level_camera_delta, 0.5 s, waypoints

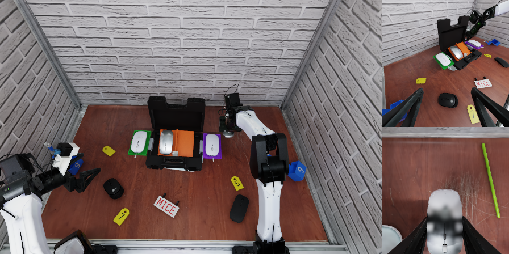R 193 807 660, 1 89 46, 100 -1 0, 56. L -335 637 358, 57 41 72, 78 1 -62, 91. Camera 881, 1 77 63, 100 -2 0

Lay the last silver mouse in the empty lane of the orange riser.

R493387405514502501493 L500500500500500500501
